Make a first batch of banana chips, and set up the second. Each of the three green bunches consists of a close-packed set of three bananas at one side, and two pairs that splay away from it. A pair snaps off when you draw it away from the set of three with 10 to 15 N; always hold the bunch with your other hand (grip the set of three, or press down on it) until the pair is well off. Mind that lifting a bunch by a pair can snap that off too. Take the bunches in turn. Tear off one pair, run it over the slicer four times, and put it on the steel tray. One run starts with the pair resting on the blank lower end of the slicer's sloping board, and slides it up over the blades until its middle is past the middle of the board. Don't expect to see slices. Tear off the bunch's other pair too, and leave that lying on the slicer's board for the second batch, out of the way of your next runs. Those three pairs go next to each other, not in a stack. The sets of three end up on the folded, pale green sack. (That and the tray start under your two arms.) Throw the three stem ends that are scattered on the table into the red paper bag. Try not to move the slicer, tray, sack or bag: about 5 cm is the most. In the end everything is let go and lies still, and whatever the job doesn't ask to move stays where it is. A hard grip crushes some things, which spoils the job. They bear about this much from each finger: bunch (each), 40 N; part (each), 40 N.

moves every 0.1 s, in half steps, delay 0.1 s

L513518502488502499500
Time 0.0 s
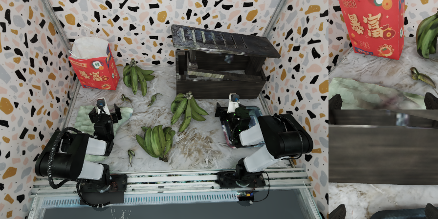C555 R585687392501526596600496500093 L429680381472518594596507528094

L528538506476506499500
L555548517462512497492
L577548528457516497492
L596546535451520495489
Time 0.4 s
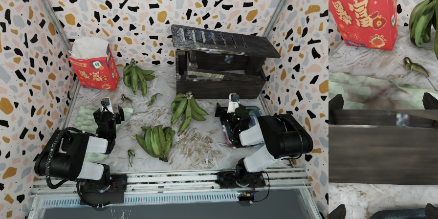C555 R585687392501526596600496500093 L435685383478530593597509521088

L607550538445522496493
L612560535441524495490
L616562533438528496493
L618562529438530496490
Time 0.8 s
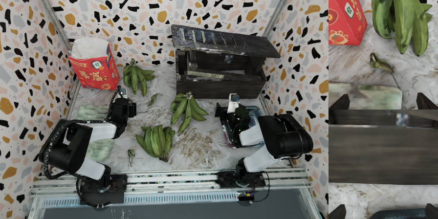C555 R585687392501526596600496500093 L456689394494552585600509502073

L620556531439530494493
L614548531446528494491
L607542531451524495494
L584530528462518497494
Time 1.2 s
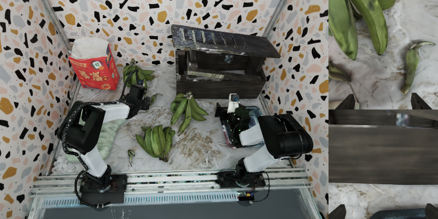C555 R585687392501526596600496500093 L476693403508571570599504484061

L568518526475514496500
L536514509484508498500
L517512498488504499500
L506512492492500501500
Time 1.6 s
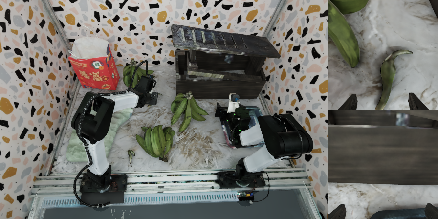C555 R585687392501526596600496500093 L484695407514576563598501478058

L504508495494500501500
L506504499
L506502502
L506502502
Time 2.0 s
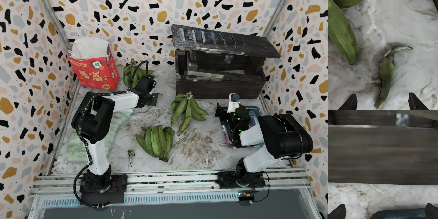C555 R585687392501526596600496500093 L484695407513578561598501478058

hold
hold
hold
hold
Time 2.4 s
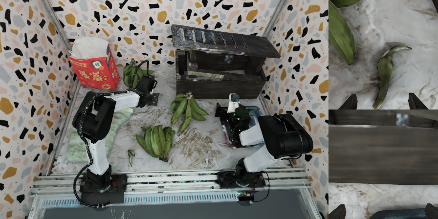C555 R585687392501526596600496500093 L484696407513578561598500478058

hold
L510508513503516500500
L522518524506532499500
L521544541506538499500
L513560555507536498500
L504564551506524499500
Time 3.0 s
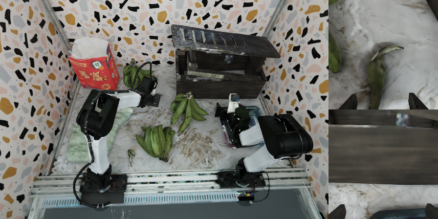C555 R585687392501526596600496500093 L488702409521579558594499467058

L503556535504516501500
L507524520506512499495
L504510511506508499495
L499510502502506501492
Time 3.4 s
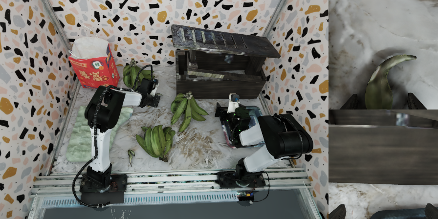C555 R585687392501526596600496500093 L488709415525578557592500461054

L497510500500504500492
L496510499500504500492
L496510499499504502492
L494510498499502502492
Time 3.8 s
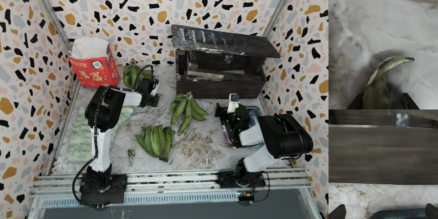C555 R585687392501526596600496500093 L489709415526578557591500459042

L492510497499502502492
L495510496499500502492
L496510495497500500492
L498510493497500500492
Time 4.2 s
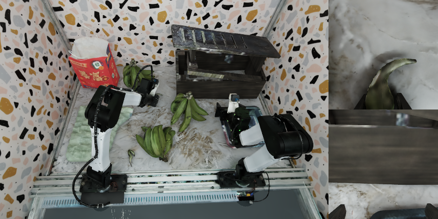C555 R585687392501526596600496500093 L488709416526577558591500459030

L496510492496500502492
L497510490496500502492
L497508490496500502492
L497510490496500502492
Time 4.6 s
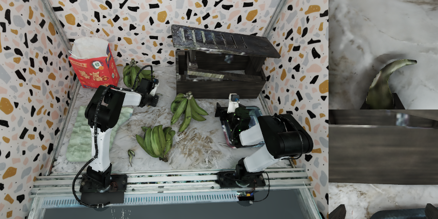C555 R585687392501526596600496500093 L488709416526577558591500459022

L497508490496500502495
L497508490496500502495
L497508490496500502506
L497508490
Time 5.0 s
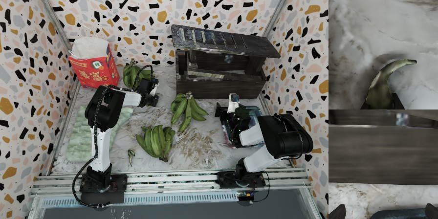C555 R585687392501526596600496500093 L488709416527577558591500459022

L497508490
L497508490
L497508490
L497508490
L497508490
L497508490
L497508490
L497508490
L496508492
L496508492
L496508492
L494492485492500504500
L489474479489498504500
L477428490495494506500
L468384503501490506500
L451340531518482503500
L440296570538474499500
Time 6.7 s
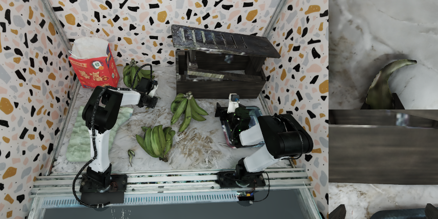C555 R585687392501526596600496500093 L484707409521585549592500460022

L430268592554468496500
L426262594556468495500
L426266587555468497500
L426272582554468496500
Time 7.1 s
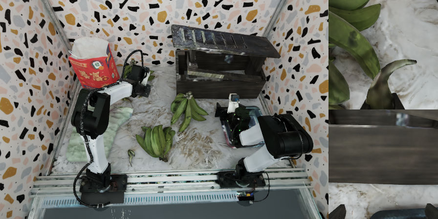C555 R585687392501526596600496500093 L473684419513577563596507472022

L424270578554468496500
L422268574556468495500
L416264572558470494500
L410260569560470493500
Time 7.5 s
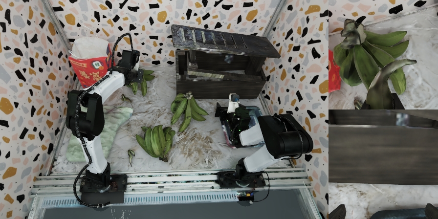C555 R585687392501526596600496500093 L463665428504567574598511485022

L399264567560474493500
L393272565559476492500
L386292564557482491500
L385312566556488490500
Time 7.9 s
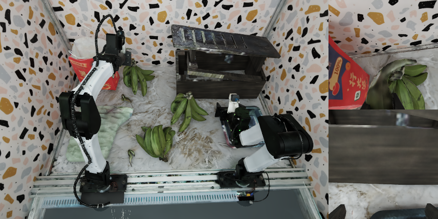C555 R585687392501526596600496500093 L446640438495552585600509501022

L381346568553496490500
L380366569551502489500
L378380565550506490500
L378382561550508493500
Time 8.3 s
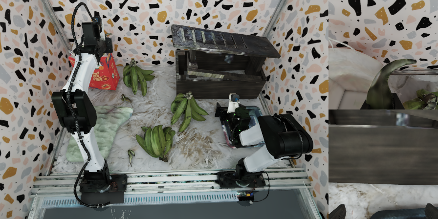C555 R585687392501526596600496500093 L424633447493543590600502507022

L398390545547506498500
L418396536544504501500
L459396521542506504500
L485390516540506507500
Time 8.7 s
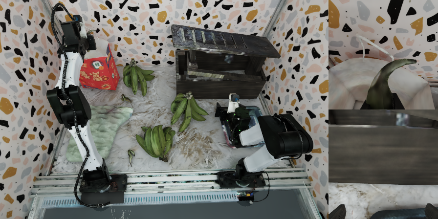C555 R585687392501526596600496500093 L407634452493540592600497509022

L503386512538506509537
L504386511537504508537
L503390510536502509520
L501392508534502508500
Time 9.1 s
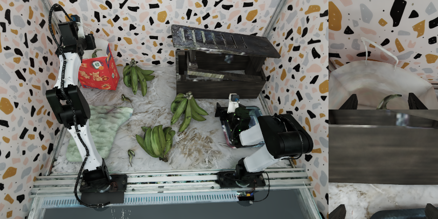C555 R585687392501526596600496500093 L406632453495536593600497507058

L501404508530502507500
L502428504524502505500
L502456501515500504500
L500482500508500503500
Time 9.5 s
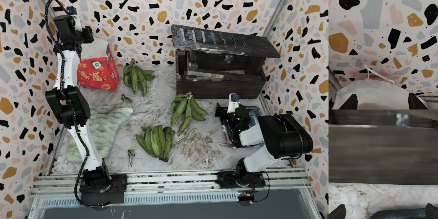C555 R585687392501526596600496500093 L406621454495525597600499506058

L500492497
L501496496
L501500496
L501502496
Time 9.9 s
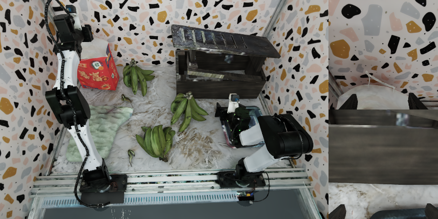C555 R585687392501526596600496500093 L406620454495523597600500506058

L501502496
L501500496
L501496496
L501492496
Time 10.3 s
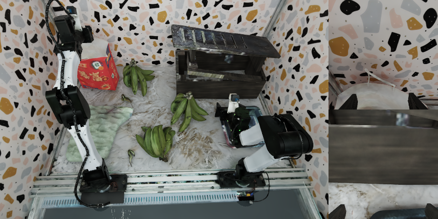C555 R585687392501526596600496500093 L406622455495524597600500506058

L501492496
L501492496
L500496497
hold
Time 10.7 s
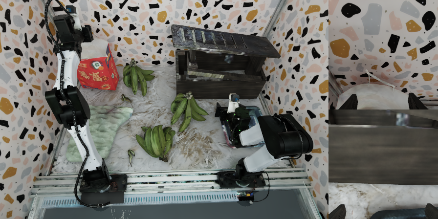C555 R585687392501526596600496500093 L406620454495523597600500506058

L500506500
L500506500
L511522478484496495500
L524536455469494494500
L549540419454490491500
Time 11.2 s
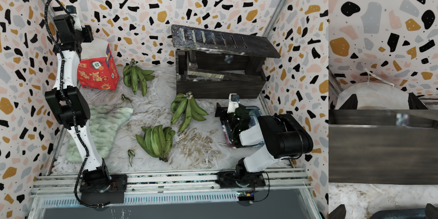C555 R585687392501526596600496500093 L408622452495528596600499506058

L565536391447488490500
L572534372446486489500
L572538362447486490500
L564556363447484490500
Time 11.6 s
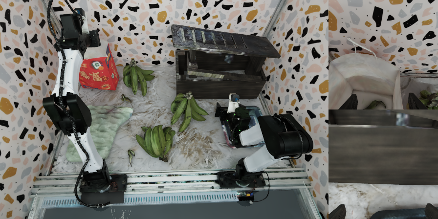C555 R585687392501526596600496500093 L422622434494548588600498508058

L560570365449484491500
L555580368453484492500
L551584370458484493500
L547582372462484494500
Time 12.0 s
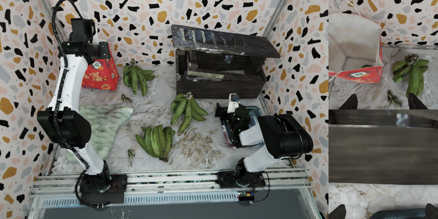C555 R585687392501526596600496500093 L435630413495566575599497510058

L544578375468484496500
L540580377472484497500
L536584377475484496500
L531588380477484497500
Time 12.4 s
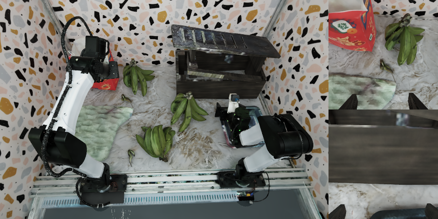C555 R585687392501526596600496500093 L445641391495576565599496512058

L529590382478484499500
L525592384481482498500
L524594385483482499500
L519596386484480501500
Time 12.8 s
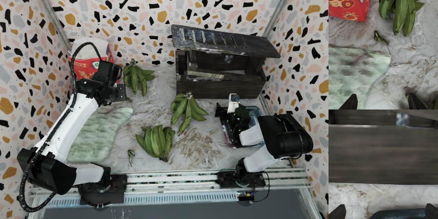C555 R585687392501526596600496500093 L452653373496581559599496512058

L517596388487480500500
L512600388489478502500
L509600389489476502500
L507600392492474501500
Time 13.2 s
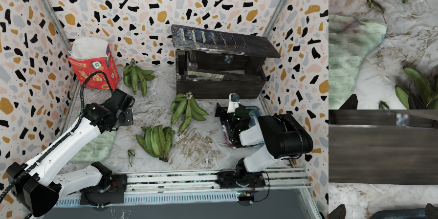C555 R585687392501526596600496500093 L459668353497584553599495512058

L505600394493472502500
L503600397495476504500
L503594404496480505500
L493576427500486510500
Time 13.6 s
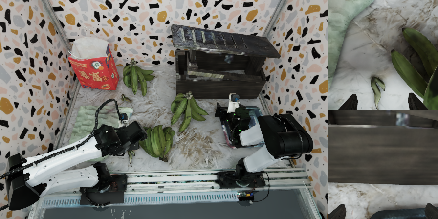C555 R585687392501526596600496500093 L466686331499588548599495510058

L487558445502492514500
L481532475503488512500
L475514496506486512500
L477502507506486512500
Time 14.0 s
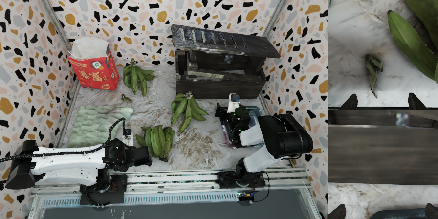C555 R585687392501526596600496500093 L467693324500588547600496509058

L476502509506490512500
L476502509505492514500
L476502509505492514500
L477502507505494514500
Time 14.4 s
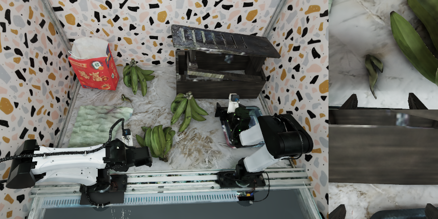C555 R585687392501526596600496500093 L467693324498588548599496511058

L482500504503496510500
L488500503501498506500
L492500501
L497500500
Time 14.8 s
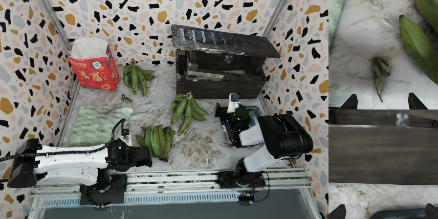C555 R585687392501526596600496500093 L464693325493587549599501514058

hold
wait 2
L513516512502502494500
L525534527503504490500
L521560539503502490500
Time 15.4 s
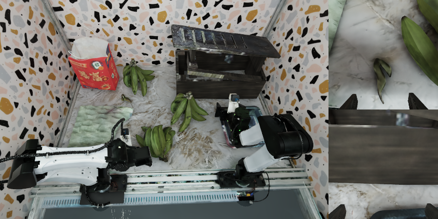C555 R585687392501526596600496500093 L464695326492587549599500515058

L520572543504500491500
L511570531501500496500
L505560519498502499500
L514532511499504494495
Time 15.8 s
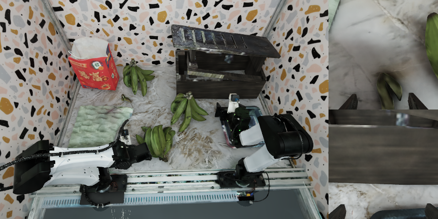C555 R585687392501526596600496500093 L460707330487587548598504519058

L520514507500504493495
L522504504499504492492
L516504502499504494492
L514504501498504496492
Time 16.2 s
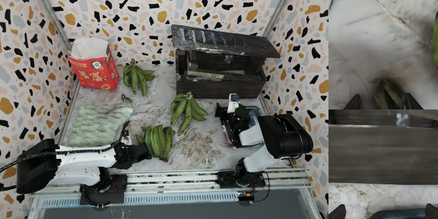C555 R585687392501526596600496500093 L461709331489586549598503518047

L513504500498504496492
L510504497498502496492
L507502498498502496492
L504502498497502498492
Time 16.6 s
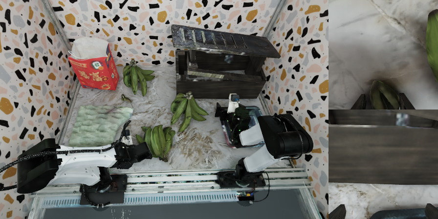C555 R585687392501526596600496500093 L463709332491587549599501517035

L502502497498500499492
L500502497498500499492
L500502497500500500492
L500500497500500500492
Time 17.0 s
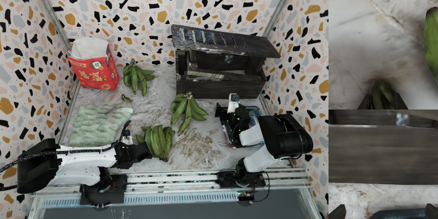C555 R585687392501526596600496500093 L463709332491587549599501516027

L501500498500500500492
L498500499500498500495
L498500499500498500506
hold
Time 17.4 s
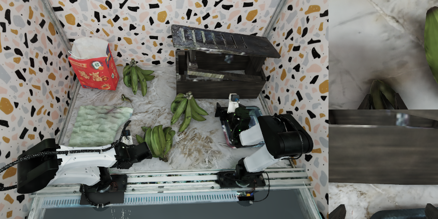C555 R585687392501526596600496500093 L463709332491587549599501517026

hold
hold
hold
L488480496497502508500
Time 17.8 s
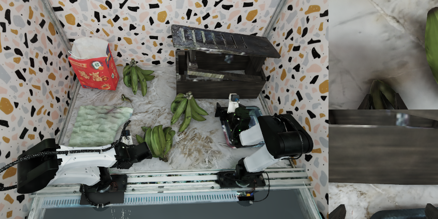C555 R585687392501526596600496500093 L463709332491587549598500517026

L478460493493502512500
L485420516497510510500
L502390544503520502500
L500378580508522499500
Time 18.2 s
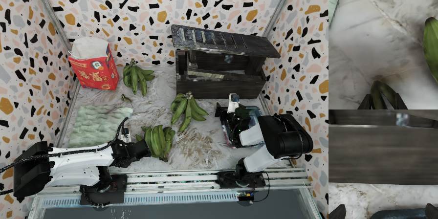C555 R585687392501526596600496500093 L462700334491587548599501517026

L492384600510524500500
L484392611510522503500
L486394615512522501500
L491390621514522498500
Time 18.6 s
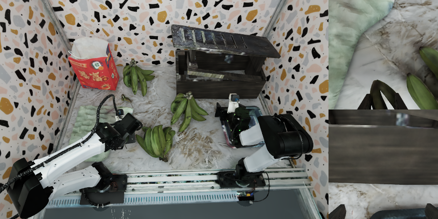C555 R585687392501526596600496500093 L457683349492586551599499517026

L493388625516520495500
L493384628519518495500
L491380631522516494500
L490380633522516494500
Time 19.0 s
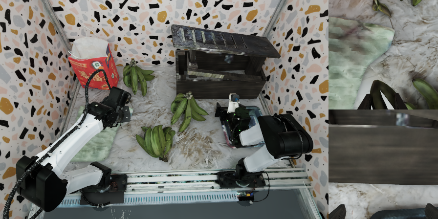C555 R585687392501526596600496500093 L453668367495584555599496515026

L485380632522514494500
L481382631524514495500
L476384627522514497500
L470388628524514498500
